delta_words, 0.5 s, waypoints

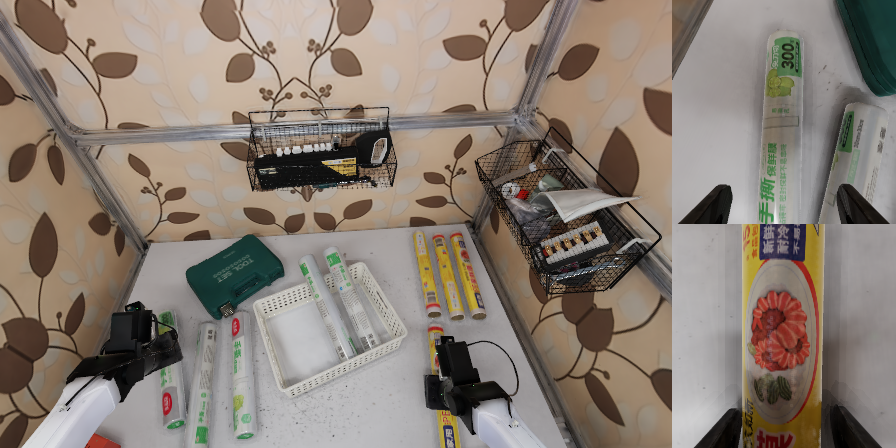R 233 852 279, 6 92 38, 100 -3 -8, 61. L -423 751 336, -23 83 51, 91 0 42, 70. Camera 869, -2 72 70, 100 2 0

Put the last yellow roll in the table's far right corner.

R left 2 up 2 away 9 tipaway 2 ccw 1 tipleft 1 close 1 L right 0 tipaway 0 open 1
